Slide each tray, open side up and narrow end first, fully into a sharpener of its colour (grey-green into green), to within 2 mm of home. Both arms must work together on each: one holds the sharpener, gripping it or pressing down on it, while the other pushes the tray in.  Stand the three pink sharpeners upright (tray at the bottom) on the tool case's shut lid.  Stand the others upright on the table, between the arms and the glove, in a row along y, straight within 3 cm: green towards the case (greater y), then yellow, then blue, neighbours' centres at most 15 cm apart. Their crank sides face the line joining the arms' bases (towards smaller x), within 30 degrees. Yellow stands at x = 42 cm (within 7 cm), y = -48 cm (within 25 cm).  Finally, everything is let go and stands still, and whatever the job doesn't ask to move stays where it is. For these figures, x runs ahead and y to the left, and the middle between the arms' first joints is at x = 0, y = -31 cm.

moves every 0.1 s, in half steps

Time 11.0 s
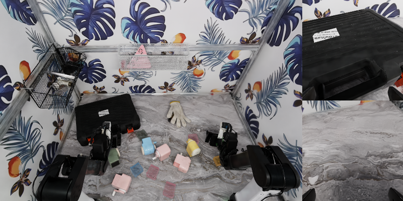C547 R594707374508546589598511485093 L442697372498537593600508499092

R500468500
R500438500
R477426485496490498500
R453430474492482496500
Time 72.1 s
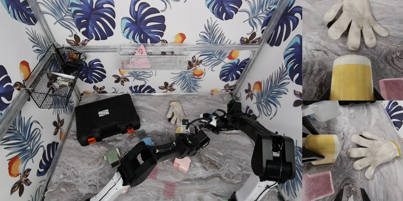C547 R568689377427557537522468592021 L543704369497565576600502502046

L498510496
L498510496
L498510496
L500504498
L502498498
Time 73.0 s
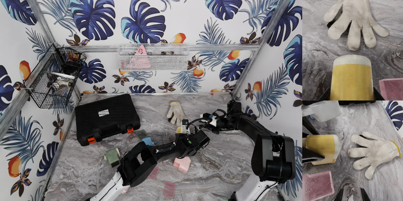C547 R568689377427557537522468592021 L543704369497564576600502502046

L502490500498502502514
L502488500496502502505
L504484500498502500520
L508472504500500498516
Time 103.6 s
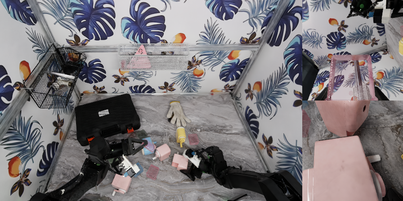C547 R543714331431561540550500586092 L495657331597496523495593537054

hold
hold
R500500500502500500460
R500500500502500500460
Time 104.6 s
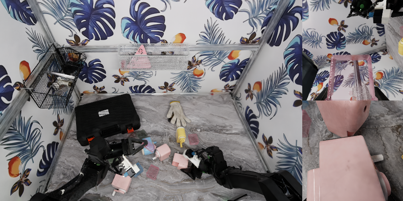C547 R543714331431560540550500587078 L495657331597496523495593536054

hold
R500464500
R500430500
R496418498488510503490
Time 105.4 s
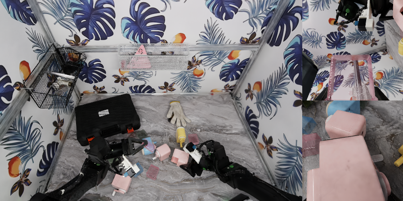C547 R541702329433564538558513580078 L495657331597496523495593536054

R504500490448544501490
R502490498452546504490
R500486500454546506490
R498490498454546504490
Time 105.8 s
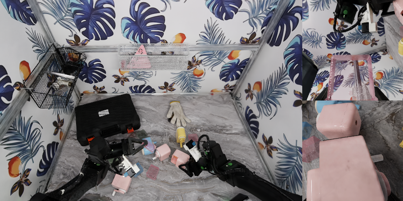C547 R541702327438570535570529566078 L495657331597496523495593536054

R498494496454546504490
R498494496454544504490
R498492496454546504490
R498490496456544502490
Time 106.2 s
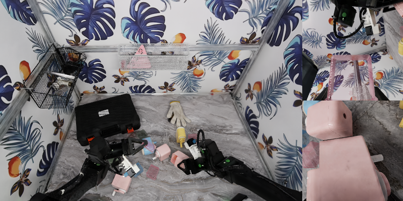C547 R540702326443577528580544541078 L495657331597496523495593536054

R496490494456544502490
R496490494456544502490
R496492494454544502490
R496492494454544502490
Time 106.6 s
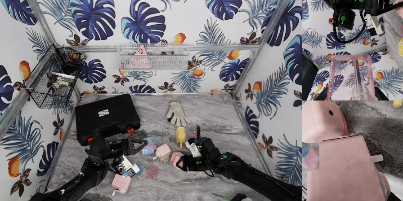C547 R539701324446582522584552514078 L495657331597496523495593536054

R496492492454544502490
R495490488456542504490
R493488486454540504490
R493490484454540504490
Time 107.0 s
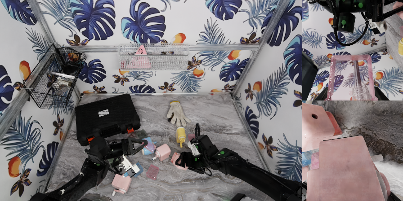C547 R538700323448584515583554487078 L495657331597496523495593536054

R493492484452540504490
R493494482452540504490
R495494480450540504490
R499496482460530500490
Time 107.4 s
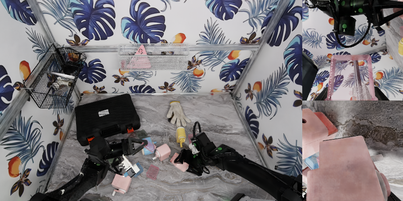C547 R536699322447584508577552463078 L495657331597496523495593536054

R503498484472520499490
R505498486482512495490
R504500490486508495490
R506500492488506495490
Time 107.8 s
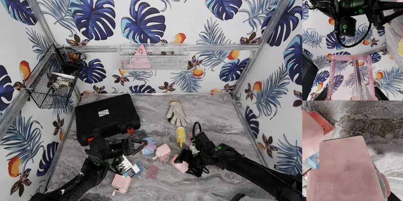C547 R535699322446584505575550457078 L495657331597496523495593536054

R506500492490504496490
R506500494492504496490
R504500496
hold
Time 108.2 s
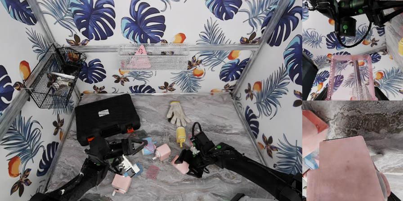C547 R536699320448585502575547453078 L495657331597496523495593536054

hold
hold
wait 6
R496498500490510502490
R494498496478520503490
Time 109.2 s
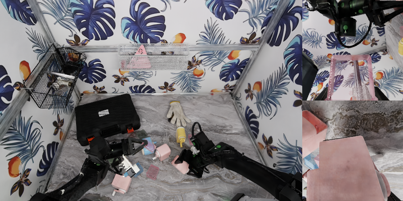C547 R536699320448586502574546451078 L495657331597496523495593536054

R492496490466528504490
R491496484460532506490
R491494480456536508490
R489492477454536508490
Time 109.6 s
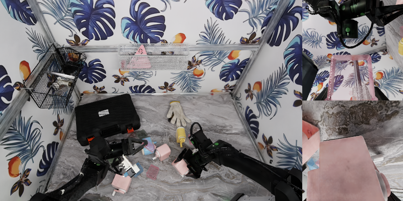C547 R535699320448585496564536433078 L495657331597496523495593536054

R489492477451538510490
R487492479451538510490
R487492477451538510490
R487490477451538510490
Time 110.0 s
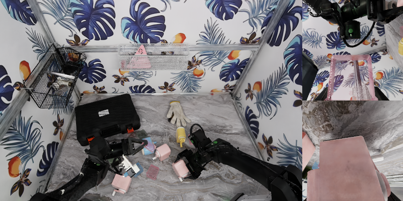C547 R534699318444582489549522416078 L495657331597496523495593536054

R487492477449538510490
R487494477449538510490
R489512479457530510490
R491524480466522508490
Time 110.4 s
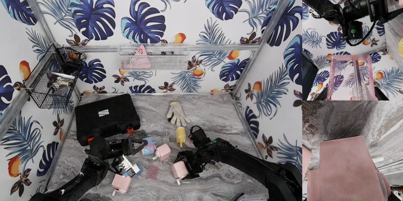C547 R532699317439578484534507406078 L495657331597496523495593536054

R495530482476516507490
R497532482482510505490
R497528484488506505490
R501534482490502502490
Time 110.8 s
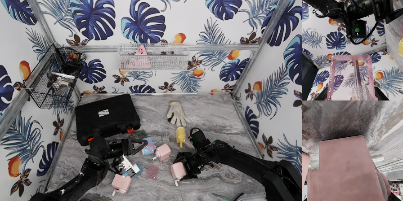C547 R531701317435574483529503404078 L495657331597496523495593536054

R505538482490500500490
R511542483490500496490
R515542481490500494490
R517544479490500492490
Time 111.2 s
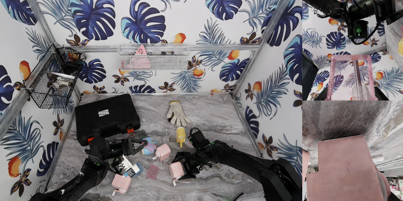C547 R529701317432571482529503404078 L495657331597496523495593536054

R519544479492500490506
R521542479493500488500
R521540479493502486514
R523536479493502486507
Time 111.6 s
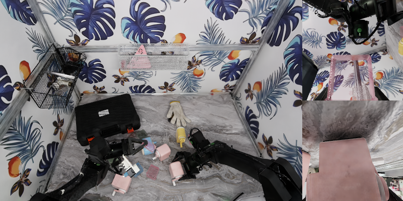C547 R530703318433572483528503404085 L495657331597496523495593536054

R521530479491502488510
R515516481492500494505
R513514479490500494500
R513514479490500496500
